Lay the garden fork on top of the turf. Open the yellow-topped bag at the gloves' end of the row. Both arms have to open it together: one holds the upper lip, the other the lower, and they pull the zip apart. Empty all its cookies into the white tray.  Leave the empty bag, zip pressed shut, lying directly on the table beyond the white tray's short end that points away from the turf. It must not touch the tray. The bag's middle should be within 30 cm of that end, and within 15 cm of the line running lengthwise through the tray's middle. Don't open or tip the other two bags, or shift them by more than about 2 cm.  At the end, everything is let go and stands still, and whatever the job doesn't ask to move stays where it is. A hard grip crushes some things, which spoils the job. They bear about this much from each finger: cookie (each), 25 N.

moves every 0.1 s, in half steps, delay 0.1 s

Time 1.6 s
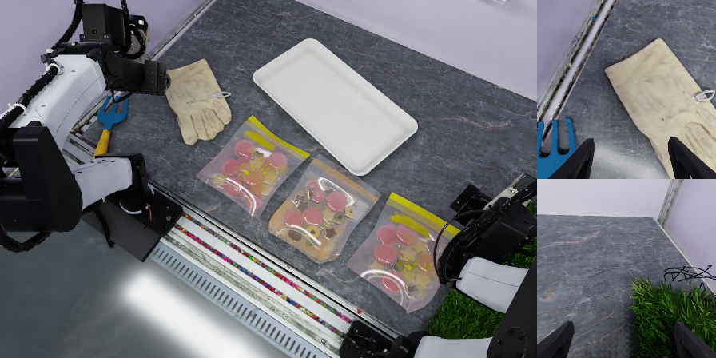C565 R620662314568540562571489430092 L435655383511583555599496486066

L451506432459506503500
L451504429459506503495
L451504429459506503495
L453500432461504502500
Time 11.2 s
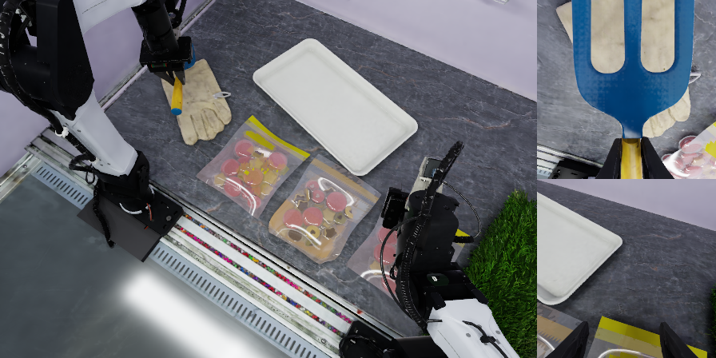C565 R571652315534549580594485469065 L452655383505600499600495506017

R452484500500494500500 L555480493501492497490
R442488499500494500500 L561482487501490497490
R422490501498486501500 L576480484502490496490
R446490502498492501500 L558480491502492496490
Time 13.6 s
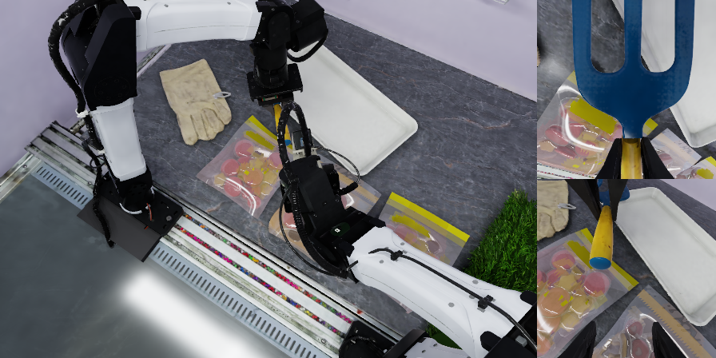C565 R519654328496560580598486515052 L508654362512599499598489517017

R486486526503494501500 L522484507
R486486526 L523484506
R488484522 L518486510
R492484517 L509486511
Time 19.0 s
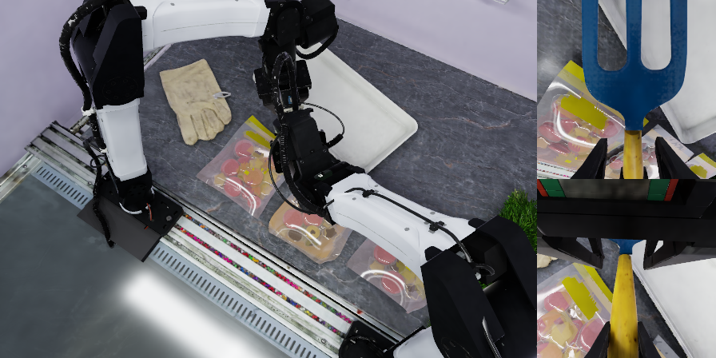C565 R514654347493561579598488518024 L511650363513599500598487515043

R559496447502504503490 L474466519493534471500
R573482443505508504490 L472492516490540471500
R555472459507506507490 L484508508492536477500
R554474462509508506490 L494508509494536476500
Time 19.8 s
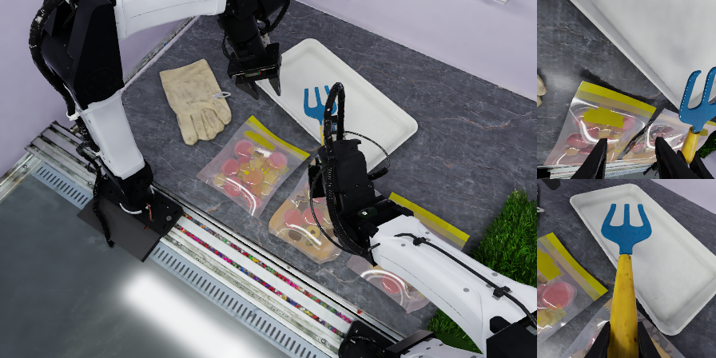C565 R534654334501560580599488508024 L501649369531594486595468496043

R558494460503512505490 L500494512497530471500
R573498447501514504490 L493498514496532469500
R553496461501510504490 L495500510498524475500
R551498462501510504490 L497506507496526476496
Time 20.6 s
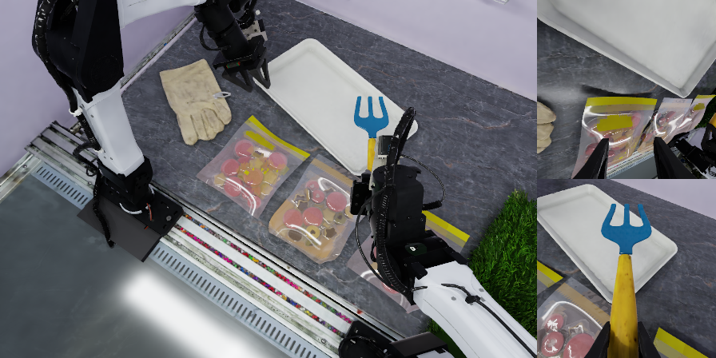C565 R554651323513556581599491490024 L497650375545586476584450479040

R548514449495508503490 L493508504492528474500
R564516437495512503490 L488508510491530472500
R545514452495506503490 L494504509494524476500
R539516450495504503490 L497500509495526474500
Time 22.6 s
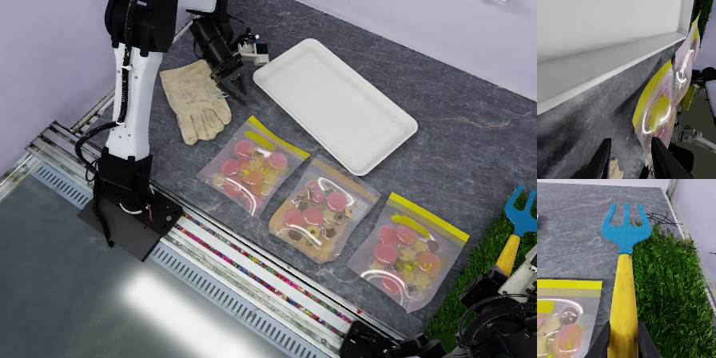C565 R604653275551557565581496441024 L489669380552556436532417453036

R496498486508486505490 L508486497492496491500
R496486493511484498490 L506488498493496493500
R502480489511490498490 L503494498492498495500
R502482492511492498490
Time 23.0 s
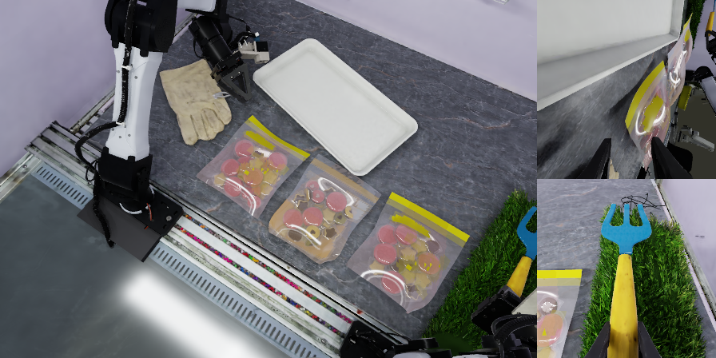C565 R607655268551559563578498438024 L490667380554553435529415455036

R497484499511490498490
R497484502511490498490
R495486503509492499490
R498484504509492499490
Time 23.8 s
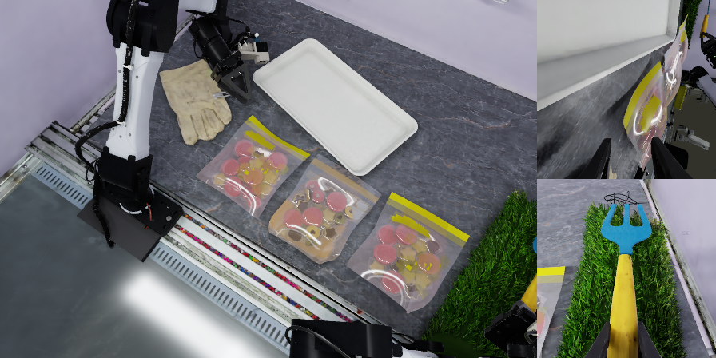C565 R611655262553559561577498436024 L490667380555551434528414457036

R487484516510492501490
R487484516510492501490
R487486516510492501490
R487486516510492501490
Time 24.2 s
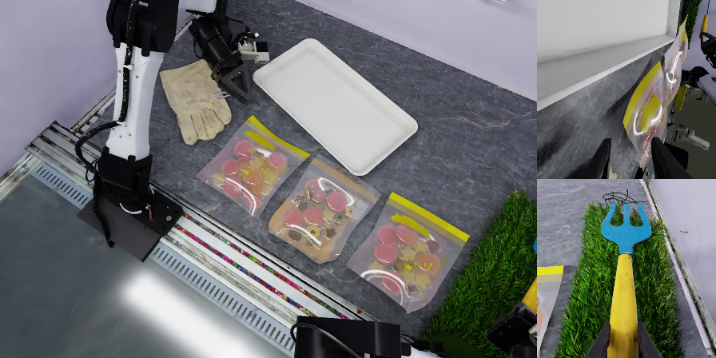C565 R612656262552559562577499436024 L490667380555551434528414457036

R488488515510494501490
R492490510507496500490
R494494506
R497496502
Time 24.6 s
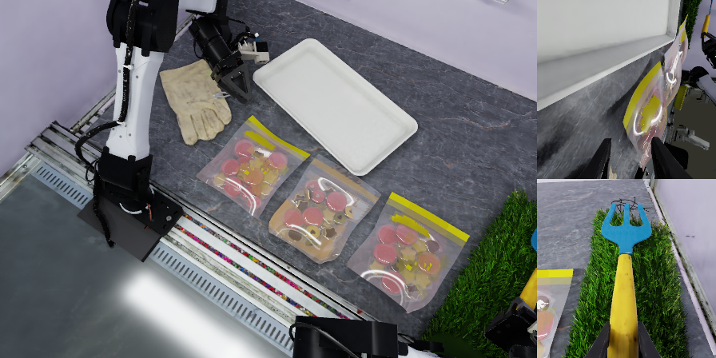C565 R610654264550557565579501438024 L490667380555551434528414457036

R500500500
hold
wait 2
R498518497500498500490 L505512492503498501500
R495536496 L510524482503494501500
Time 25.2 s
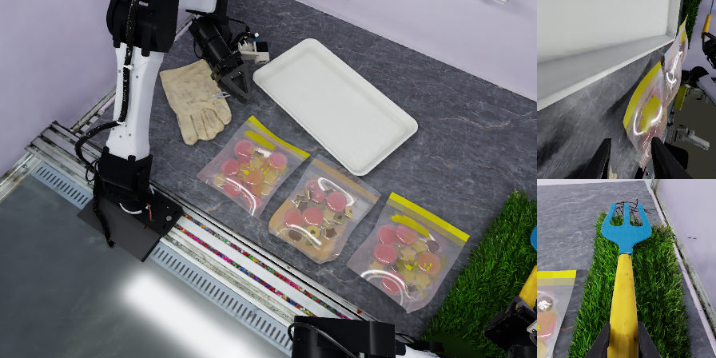C565 R610654264550556566579502439024 L490667380555551434528414457036

R492548498499496498490 L517530475503494501500
R488558500498494501490 L525524479506494498500
R491554501 L536510489511494495500
R496546501 L538502489510496493500
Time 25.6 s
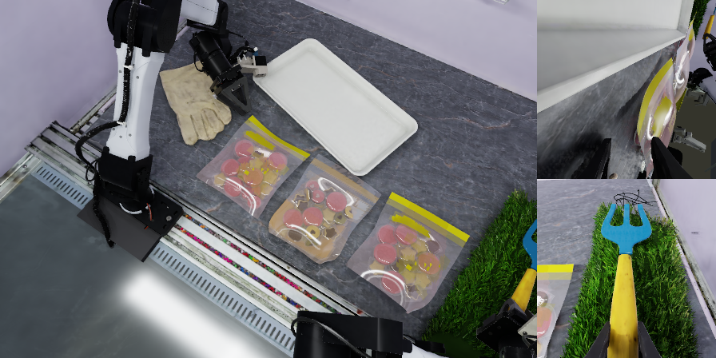C565 R609659263549556566579502439024 L489674375554551433532414461036

R497534502 L533494495510496493500
R497526502 L528498496508496495500
R498520501 L526502495508496495500
R495522503 L526504492508498495500
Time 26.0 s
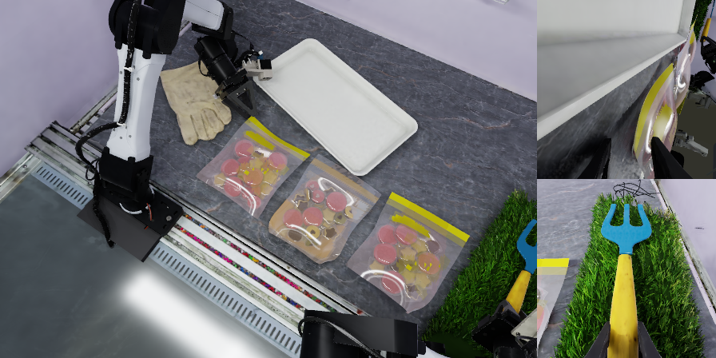C565 R609662263550556566580501440024 L493674373556551434533414461036

R492522503 L523504495508500495500
R492522503 L524504496509500496500
R492520503 L524504496511500495500
R491520504499498503523 L514504500511500495465
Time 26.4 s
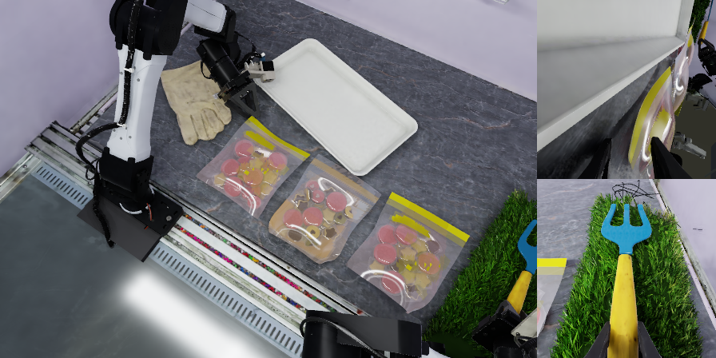C565 R610662263550555566580500440023 L495674372557550435533414462035

R489518502499498503523 L508504505511502495465
R488520503499498503517 L504500507509500496485
R489518502 L503500508509502496495
R494512502 L504500507511502498495
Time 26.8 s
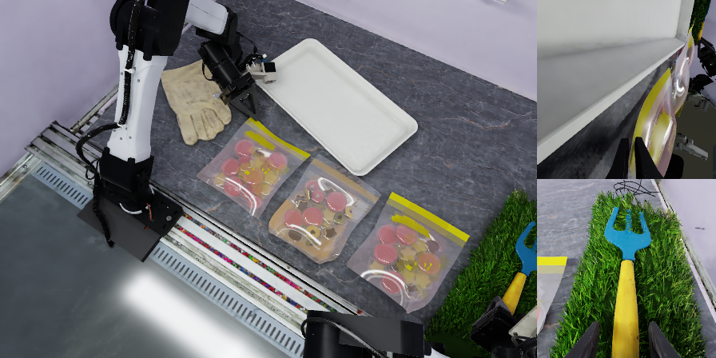C565 R609664263550556567580500440046 L495675372557550435532414461006

R497504499 L504500507511502498495
L503500505509502499495
L504500507509502499495
L504500507509502499495
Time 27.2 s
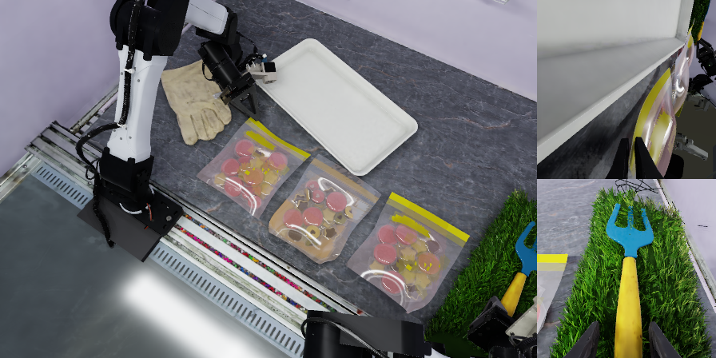C565 R609664264549556567580500441046 L496675372557550435532414461006

L503500508509502499495
L503500508509502499495
L502502506506502498495
L502504506506502498495
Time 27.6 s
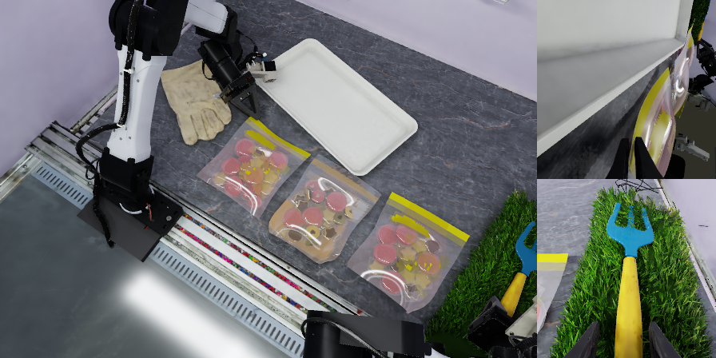C565 R609664264549556567580500441046 L496674372557551436532414460006

L501504504
L501506504
L501506504
L501506504
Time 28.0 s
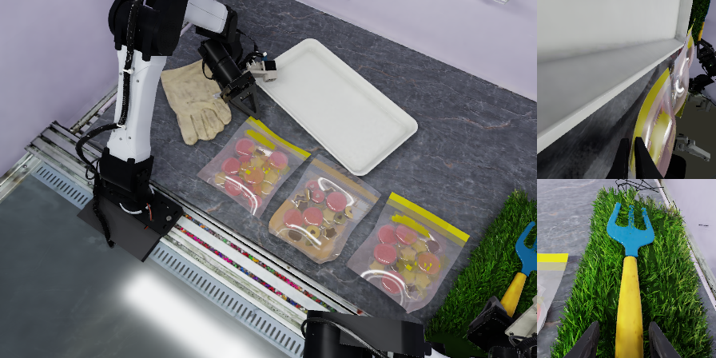C565 R609665264549556567580500441046 L496674372557551436532414460006

R502472503500498500500 L498490504508502490495
R503442508498494497500 L496474501512504482495
R506436506498494497500 L496474501512504482495
R491430523493488490500 L495462496514506477495
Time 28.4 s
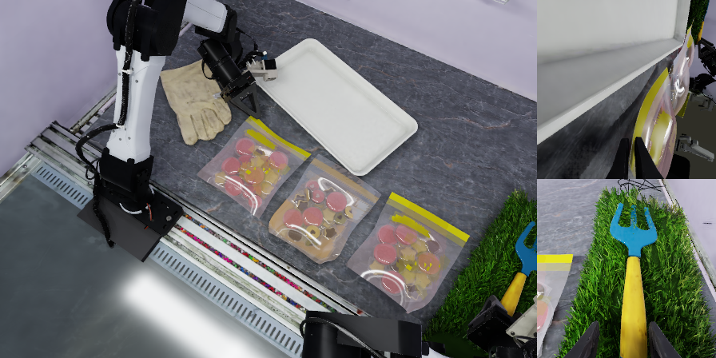C565 R608662264548556567581502441046 L496673372558552437529415457006

R466444539490482492500 L493456493513506472495
R463458538491484494500 L492460491510506475496
R462464537492490495500 L491458489507506474496
R459474539491492497500 L491458487507506474496
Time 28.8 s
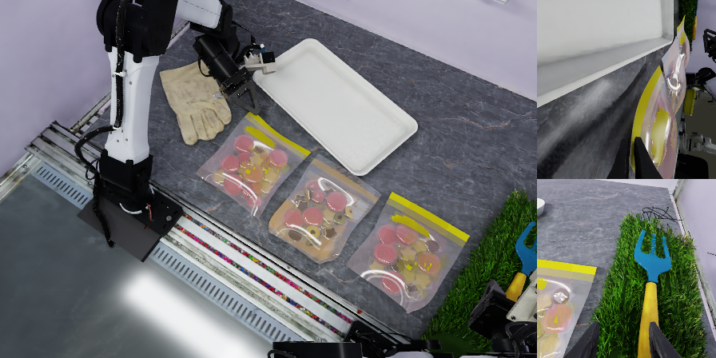C565 R603654270544556571587493452046 L496669372561551439520416449005

R446476552490488495500 L491454482506504472496
R469478530492498495500 L491460482503504479496
R478480524492504495500 L491458482501504480496
R479480526490506495500 L491456479500504478496
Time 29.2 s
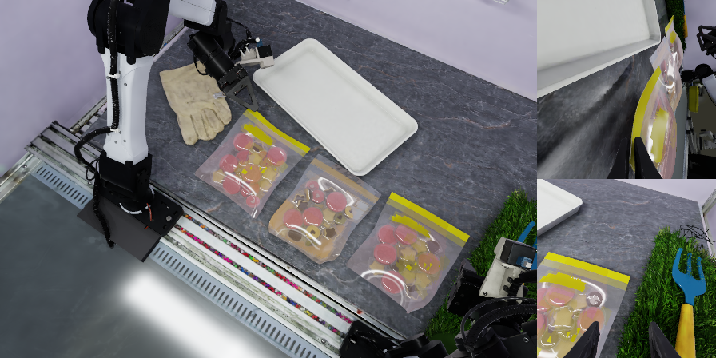C565 R593652279535558574593488466046 L495665372565549441510418443005

R460468548491496489500 L489452476501504476496
R485464529497506488500 L490458478498504482496
R499456527500514486500 L490454478497504481496
R500452536502514484500 L491452475496504479496
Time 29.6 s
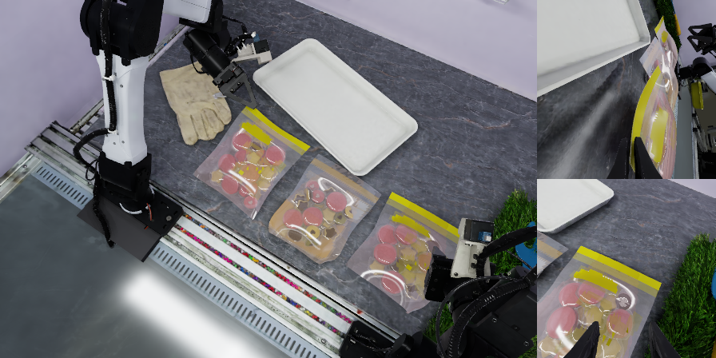C565 R583653285526564572597485479046 L495661371567546442501421438005

R473446558501500483500 L487446473498502475496
R495446544507508486500 L491454475495502482496
R499444546509512485500 L493462478490500488496
R492440553512510485500 L495472482486498493496
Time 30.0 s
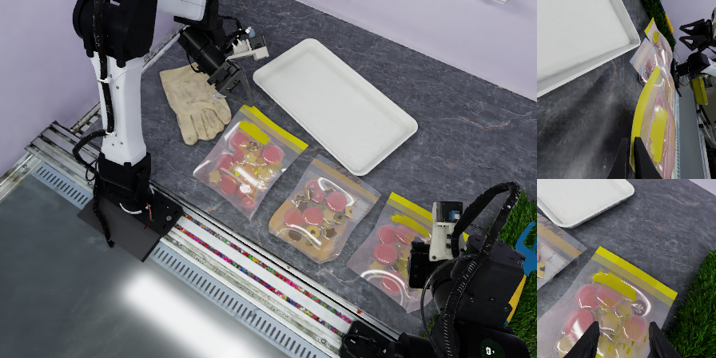C565 R575653291523569569597479489046 L494657370569544443493425434005

R465438571509496485500 L496476483485496495496
R461438576512496485500 L497476485485496495496
R459438577513496487500 L497476485485496495496
R456438579514494488500 L497478485483496497496
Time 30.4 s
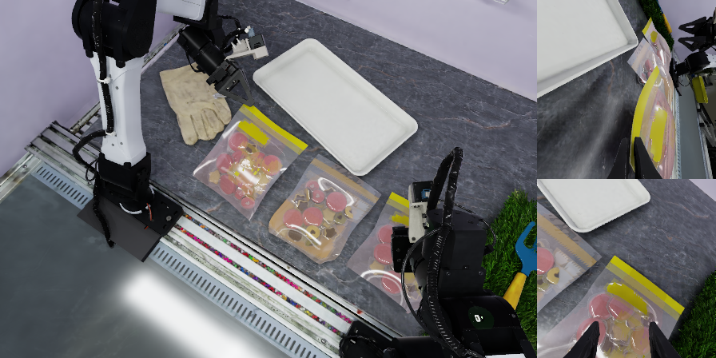C565 R567651298521572566596472500046 L493656369569543442491426433005

R450438581514494488496 L498480487484496498496
R445440581512492490500 L498482487486496500496
R442444579512490490500 L501486490487496502497
R440444580513488491500 L500490493489496502497
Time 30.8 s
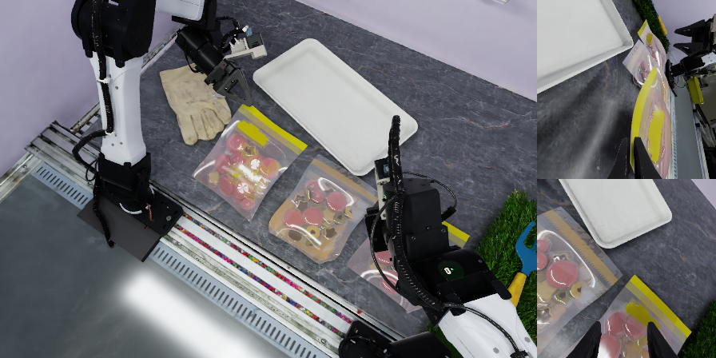C565 R557649307519574564593466513043 L493655368570540441490424436004

R436448578511486491500 L502492496493498500497
R432452575509484492500 L501494497494498502497
R429454575508482490493 L502494499494498502497
R426458573505480490493 L502494499494498502497
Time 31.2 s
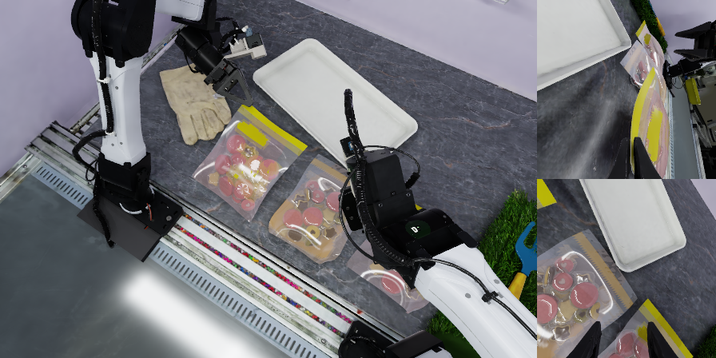C565 R546647316515576563590463524041 L493655368570540441490423437004

R424462571504478488500 L502494499
R448466553506486491500 L502496499
R450470547503486491500 L503496501
R444472549501484490500
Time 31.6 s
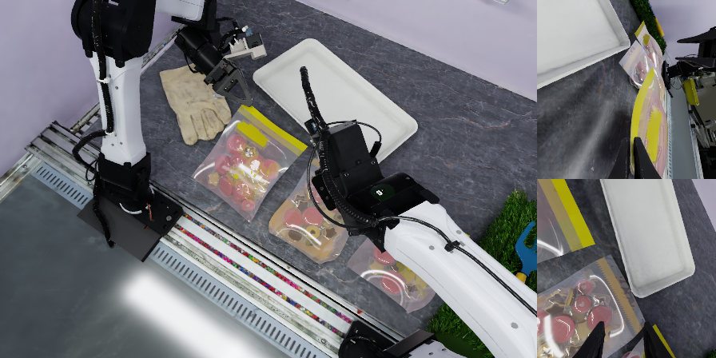C565 R536646324511577563584459535036 L493654367570539441490423437004

R425472561498478489500
R445476548502484492500
R445480543499482491493
R440482544496480491493
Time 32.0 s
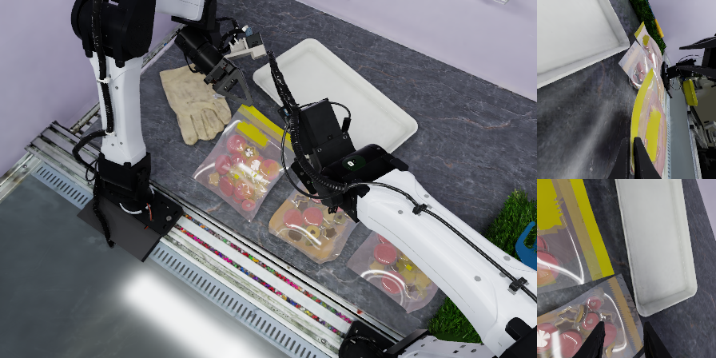C565 R527645331509579561578457545035 L493654367571539441491422438004

R422482556496476491500
R418490558495474489500
R427496553493474490500
R437498546493476490500
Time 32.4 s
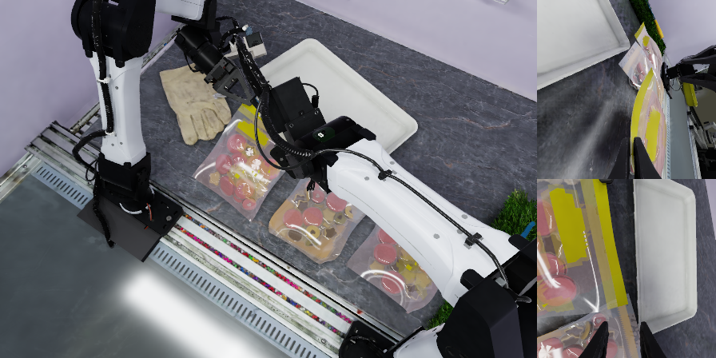C565 R516644338505581558570456556030 L493654368571539441491422438004

R455496534497482492500
R464498529498486494500
R469500525498488494500
R469500530499488496500
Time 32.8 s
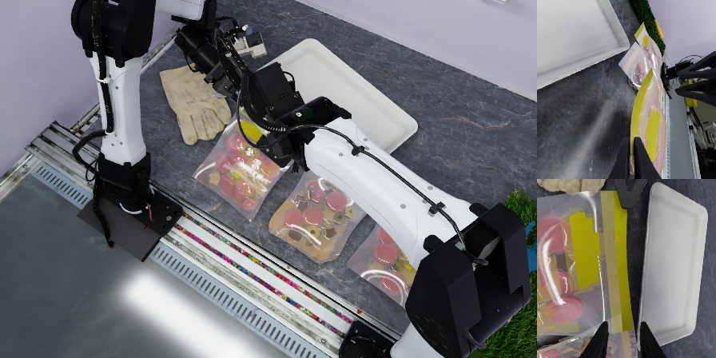C565 R510646343504584555563456564030 L493654368571539441491422438004

R470500527501490497500
R473498525501492497500
R475496524503492498500
R475496524503492498500
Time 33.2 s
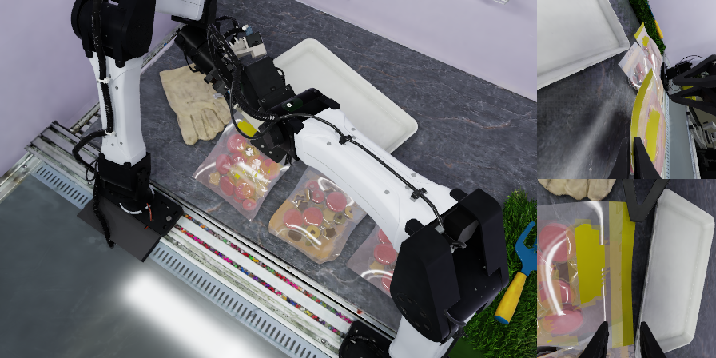C565 R508648346503585553559456568030 L493654368571538441491422439004

R475498521503492498500
R476496523503494498500
R479492519
R484490515
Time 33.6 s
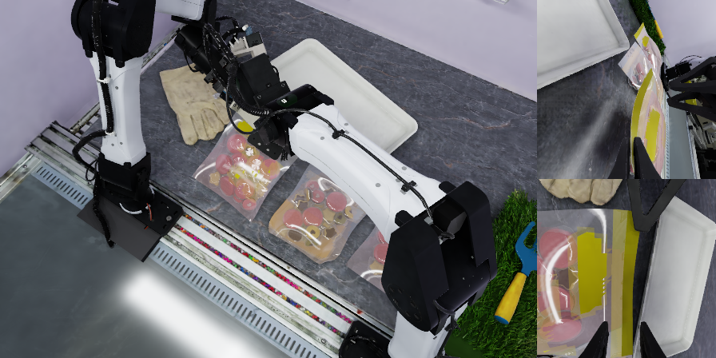C565 R506649347502586552557456570030 L493654368571538441491422439004

R486490512
R486490512
R486490512
R486490512
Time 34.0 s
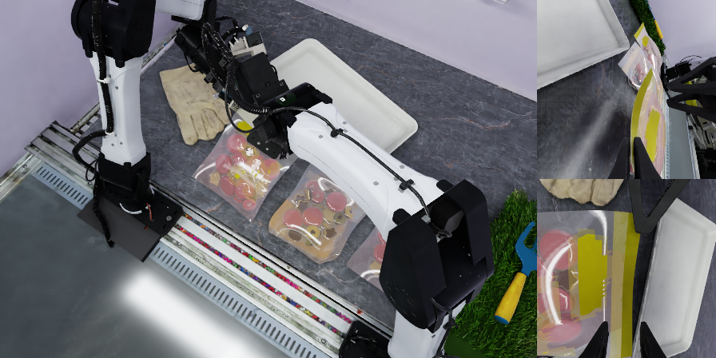C565 R506649348502586552556456570030 L493654368571538441491421439004

R488492510
R494496509
R500498507
R502498506
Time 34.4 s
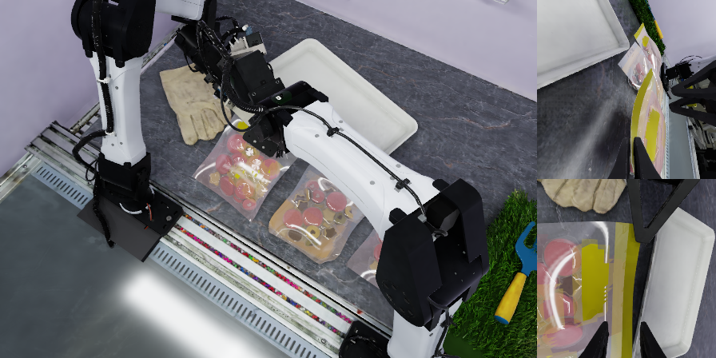C565 R504648348501585552556456570030 L493653368571538441491421439004

R502496506
R501496504
R501496504
hold
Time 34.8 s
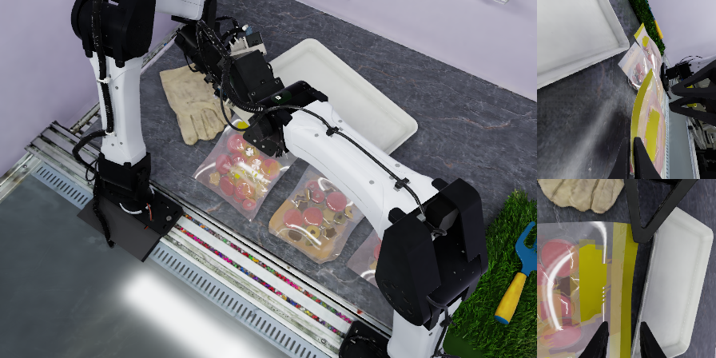C565 R504648349502585553556455570030 L493653368571538441491421439004

hold
R498506501502502503500
R497514502504502507500
R497522499507504507500
R499530496505504508500
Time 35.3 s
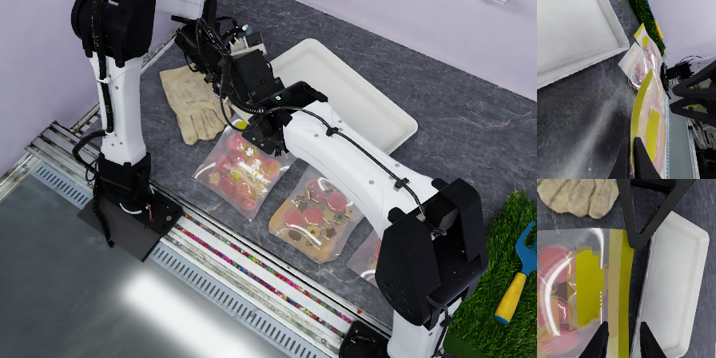C565 R503648350501583555556454569030 L493653368571538441491421439004

R501526497504504507500
R497514507504504507500
R499510513504504507500
R500518512502504506500
